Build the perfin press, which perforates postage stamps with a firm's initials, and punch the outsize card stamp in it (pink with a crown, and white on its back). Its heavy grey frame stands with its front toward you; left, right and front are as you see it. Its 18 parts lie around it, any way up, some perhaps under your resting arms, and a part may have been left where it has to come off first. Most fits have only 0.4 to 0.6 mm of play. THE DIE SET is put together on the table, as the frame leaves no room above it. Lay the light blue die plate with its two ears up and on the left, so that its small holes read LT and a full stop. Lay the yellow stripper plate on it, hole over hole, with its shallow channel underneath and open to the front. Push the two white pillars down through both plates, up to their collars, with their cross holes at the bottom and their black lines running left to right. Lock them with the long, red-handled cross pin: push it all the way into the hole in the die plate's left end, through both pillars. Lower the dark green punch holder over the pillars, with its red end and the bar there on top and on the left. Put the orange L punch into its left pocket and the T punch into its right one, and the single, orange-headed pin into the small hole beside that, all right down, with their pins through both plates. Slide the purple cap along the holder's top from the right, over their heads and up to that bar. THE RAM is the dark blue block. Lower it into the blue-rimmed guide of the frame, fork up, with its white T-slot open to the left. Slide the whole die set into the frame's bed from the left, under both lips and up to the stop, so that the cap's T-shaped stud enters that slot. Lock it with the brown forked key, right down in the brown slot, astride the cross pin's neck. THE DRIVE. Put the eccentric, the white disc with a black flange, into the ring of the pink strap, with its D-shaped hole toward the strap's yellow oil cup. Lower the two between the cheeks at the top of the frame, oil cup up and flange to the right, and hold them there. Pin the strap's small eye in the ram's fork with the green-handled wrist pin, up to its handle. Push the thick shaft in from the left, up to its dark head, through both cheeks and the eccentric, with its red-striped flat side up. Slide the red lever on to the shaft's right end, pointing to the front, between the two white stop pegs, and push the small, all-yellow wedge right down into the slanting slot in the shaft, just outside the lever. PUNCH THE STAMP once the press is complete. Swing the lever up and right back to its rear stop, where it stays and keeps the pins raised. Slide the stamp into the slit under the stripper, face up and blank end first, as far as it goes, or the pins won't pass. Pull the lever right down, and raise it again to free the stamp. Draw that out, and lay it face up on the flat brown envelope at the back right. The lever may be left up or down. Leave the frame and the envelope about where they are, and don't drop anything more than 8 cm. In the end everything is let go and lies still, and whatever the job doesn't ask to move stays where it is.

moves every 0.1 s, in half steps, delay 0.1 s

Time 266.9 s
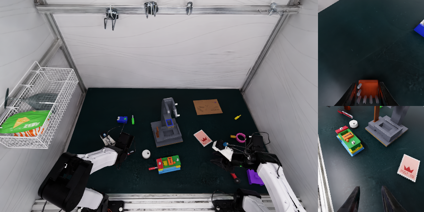C550 R564692329432564535546501589035 L436715351452571552574501567031

L500500500500500500488
L500500500500500500488
L500500500500500500488
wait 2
L500478500
L500456500
L500456500
L499472497
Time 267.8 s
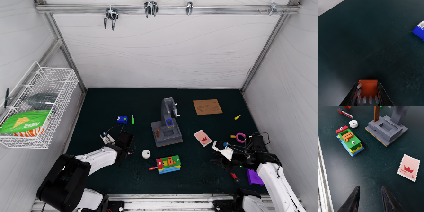C550 R564692329432564535546501589035 L436711352452571552574500567031

L495496490
L495504490
L498502493
L499500496
L499500496
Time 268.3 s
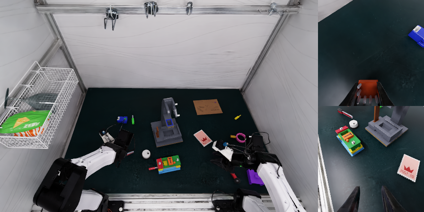C550 R564692329432564535546501589035 L436709352452571552574501567031

hold
hold
hold
hold
hold
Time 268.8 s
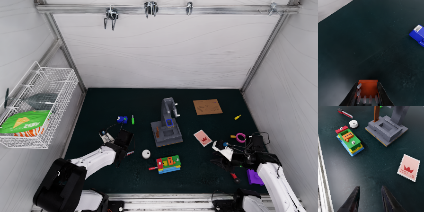C550 R564692329432564535546501589035 L436709351452571552574501567031

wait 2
R492492504513492494505 L510498495497502490490
R485484505527486490505 L520496492492502480490
R480480514534486488507 L529494489488504473490
R479484522536488489500 L537492492486506468490
R482494528532492492500 L543488492484504461490
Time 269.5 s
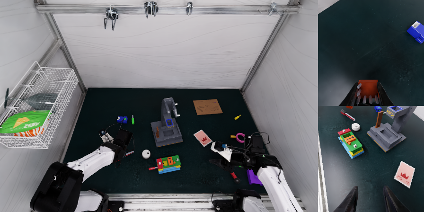C550 R560688330431561539539486591044 L439708350460577550575496566031

R483498530530496493500 L550486490482504454490
R472492532535492495500 L556484486484504448490
R457484532543488498500 L559484483483506445490
R443476529547486504509 L563484478484506443490
R437466529551486507509 L567480479484506443490
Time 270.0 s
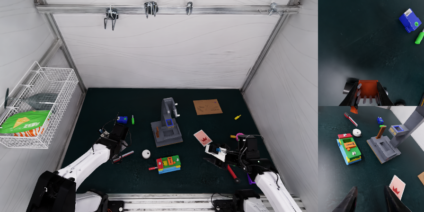C550 R552687332426553542527466590047 L447705348485589544572479566031

R433454528550488513509 L569476479486506442490
R429446526551490518500 L568470481486506442490
R453456526539498516500 L553476487490504456490
R453450520536498519500 L553472489492506457490
R446444515536498523500 L555468489492506457490
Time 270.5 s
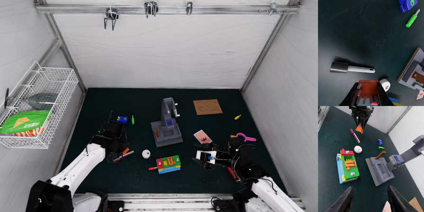C550 R539679332417535543520446582056 L456701344512592537565465567031

R446452509531496521500 L548468491495504460490
R442452501528496523508 L551462494495504460490
R441446500529498527508 L551460493496504458490
R440448496526496528505 L549458494495504460490
R434460494520498526500 L549456492496504458490
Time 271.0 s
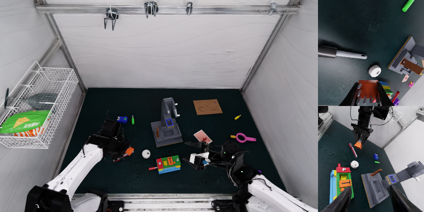C550 R527674329409521537516437576063 L462697342529589534558455568031

R431464497516500527500 L549454492496506458490
R424470493514500526500 L551452493496506458490
R424478505510504525500 L552448491496506456490
R424482516509510522500 L552444491496506456490
R425480527510512520500 L550444490496506456490
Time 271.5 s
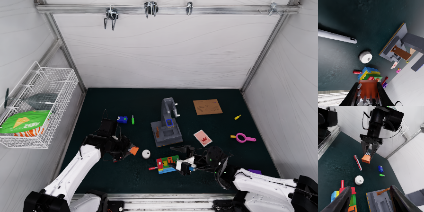C550 R509679324405516528512437577064 L470691340550581530547446570031

R450458529511514523500 L555438489494508451490
R476442527513514524500 L559432489494508449490
R497444522512512521500 L564428486495510447490
R498456516509510516500 L563428488496510450490
R500464513505508515500 L556438492498510457490
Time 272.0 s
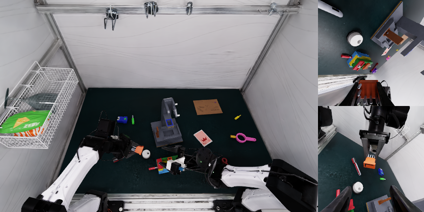C550 R503678326405511530516436575064 L478683337569568525533440573031

R500466513506508513500 L551450493498510463490
R499472510505506510500 L549460492499510468490
R498480506504504508500 L545466492499510472490
R499490502 L539474490500510477490
L533480490499510478490
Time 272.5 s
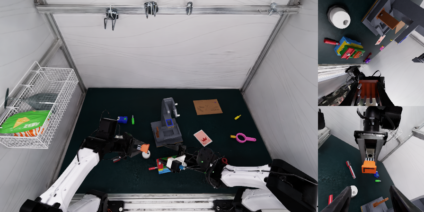C550 R503673327406505533522435573064 L484678335578559522526438574031

R500504500 L530482492500508481490
R500508500 L530482492500508481490
R500508500 L530482492500510481490
R500508500 L525482494502508484490
R500508500 L518484496502508488490
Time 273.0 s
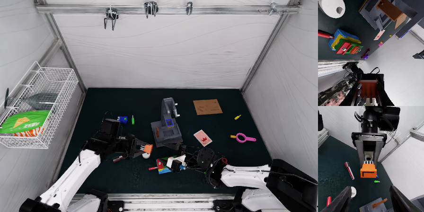C550 R503673327406504534523435572064 L488676334582553519523437574031

R501508498 L514486496501508490490
R501506498 L512488496501508490490
R501504498 L512488496503508491490
R501504498 L511488498503506491490
R500504500 L509492499503506492490
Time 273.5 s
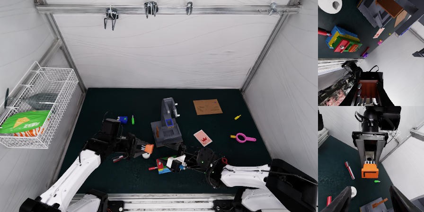C550 R503673327406504534523435572064 L488675334584552519523437574031

R500504500 L507496498502504494490
R500504500 L505500498
R500504500
R500504500
hold
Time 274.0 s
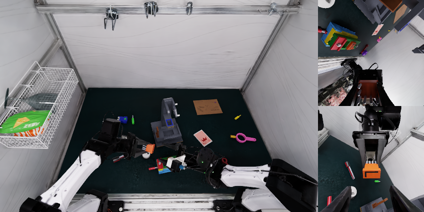C550 R503673327406505534523435572064 L490674334586549517522435573031

hold
hold
R487500506
R475496510501500498500
R468492512
R471484511
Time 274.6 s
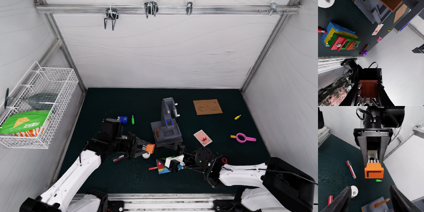C550 R500674328406507533521435573064 L490674334586549517522435573031

R477486511
R480492510
R480492510
R480490510
R480490510
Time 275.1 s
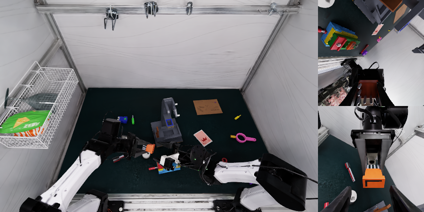C550 R496674330406507533521435574064 L490674334586549517522435573031

R482488509
R487488506
R492486504
R495484502
R495484502
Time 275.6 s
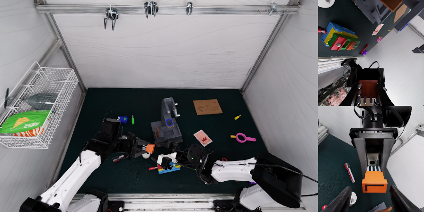C550 R494675330406508533521435574064 L490674334586549517522435573031

R497486503
R499490502
R499494502
R500496500
hold
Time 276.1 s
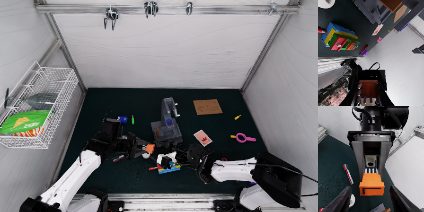C550 R494673331406506534522435573064 L490675334585549518522435573031

hold
hold
hold
hold
hold
R500502500498500499460
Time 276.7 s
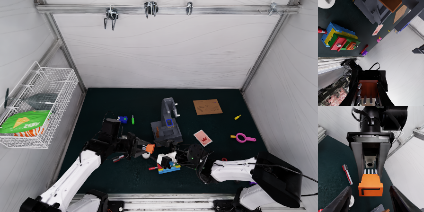C550 R494673331406505534522434572064 L490675334585549518522435573031

R500500500498500499460
R500502500498500499478
R500500500498500499487
R500500500498500499487
R500500500498500499487
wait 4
L500500500499500502516
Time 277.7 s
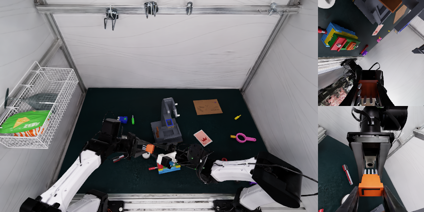C550 R494673331406505534522435572037 L490675334585549518522435573031

L500500500499500502516
L500500500500500500512
R503496499
R503492499 L499496502
R503492499 L499496502
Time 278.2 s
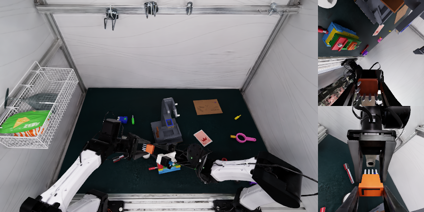C550 R494674331406507533521435573037 L490675333585549517523436573046

R503492499 L484490497
R500494500 L472484495500500500500
R500496500 L467480491
R500496500 L479476488
L475466487503506497500
L466458488504506495500
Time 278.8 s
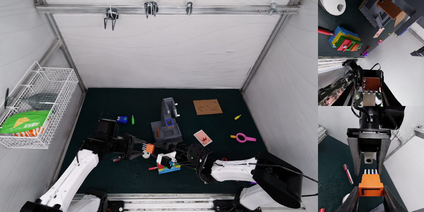C550 R494673331406506533522435573037 L485675333584551518522438575046

L473462493506504496500
L489474488504508495500
R500504500 L502488484501508496500
R500504500 L504486489501506496500
R500506500 L505486493501504496500
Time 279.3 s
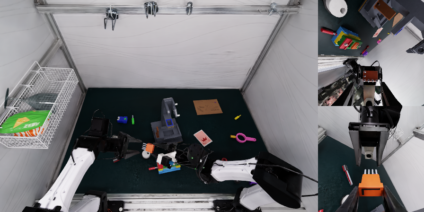C550 R494672331406505534522435573037 L480672333584551519522437574046

R500506500 L504484495502504494500
R500504500 L503484497503504497500
R501506498 L503488499
R501504498 L501492498
R500504500
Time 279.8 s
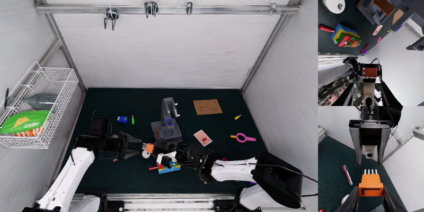C550 R494672331406505534522435573037 L481670332585550517523436573046

R500504500
R500504500
R500504500
R500504500
R513508500494502487490 L494496500508504503500
R524512498488504479490 L488492498517510506500
R532512499483506471490 L482488498525514509500
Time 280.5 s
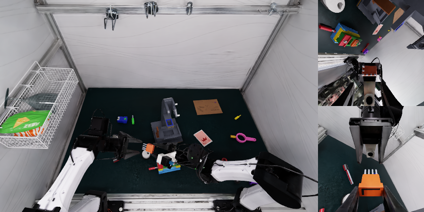C550 R494673330406508533521436574037 L481669332585550517524434572046

R536512500482506466490 L480490495526516509500
R523502512482508466490 L480494497528516510500
R513488524485510469490 L477498498528514510500
R512504521484508467490 L477502498532516511500
R516526514482508462490 L478506497538520513500
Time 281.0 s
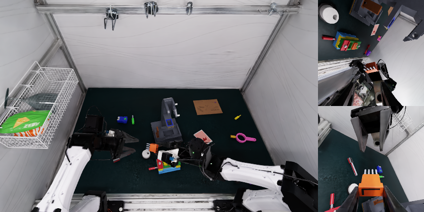C550 R497670331409524535514440579037 L477666332584551520533424556046

R525550509479506457490 L479508495541524516500
R526554505479506457490 L479510495545524518500
R528548505478506454490 L480512495545524518500
R525544507475506449490 L480516495547524518500
R528542505474506446490 L480522495546524520500
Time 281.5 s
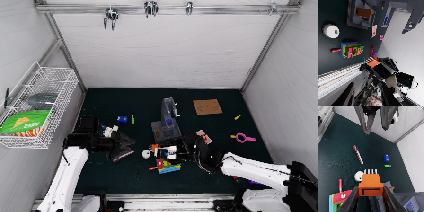C550 R500676332419547534505448585037 L473667331582553523545416530046

R535544504473506444490 L479528495545524522500
R542548496474504442490 L479536493541524523500
R548550491472504441490 L479540493540524525500
R551546486472502441490 L479542493540524525500
R553542482472502441490 L479542493542526525500
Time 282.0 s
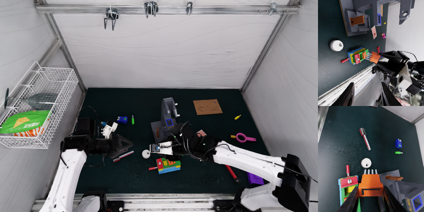C550 R502680334437573528495461592037 L470668331580554527556417498046

R556538479472500441490 L479542493541526527500
R559534478472500440490 L481544493539526527500
R559530476474498442490 L481544493539526527500
R557526477474498442490 L479546493539524527500
R555524475473498444490 L482542496538522526500
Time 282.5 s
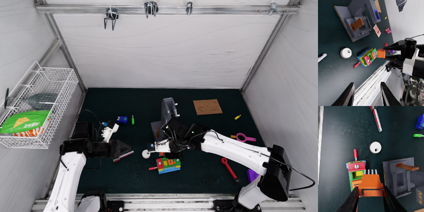C550 R508685333465592516488479597037 L467673330577556530564431466046

R554522474473496444490 L484536498534522525500
R548526470475494445490 L485532501533520522500
R543530468475494445490 L484534503531520521500
R538524471481494457490 L483540500532520524500
R536514475485496469490 L484542498536524525500
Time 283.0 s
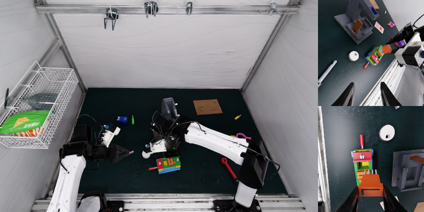C550 R509690332490599505484493598037 L465677329574558532565448445046

R537502479490496480490 L482544498537524528500
R529496483493498485490 L482546498539526528500
R522494485494498487490 L482548498539526528500
R520494486493498489490 L482550498537526528500
R515496486493498491490 L484550498535524527500
